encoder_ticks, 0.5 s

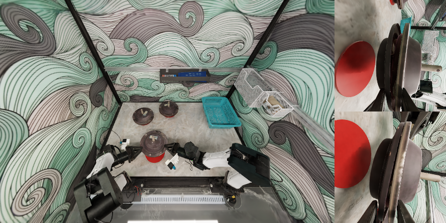R joints 57 96 26 53 -8 -93, 204 63 116, 39 87 -28, 10 26 96, 25. L joints 35 66 21 -49 73 3, 189 237 118, 52 -81 -28, 17 -23 96, 23. Camera -55 60 795, 65 0 -76, 0 -100 0
2700,3140,2348,2652,1961,988,25,2442,2798,2282,1493,2882,2083,23

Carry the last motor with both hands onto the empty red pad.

2742,3191,2336,2756,2013,1007,0,2470,2881,2266,1298,2917,2310,0
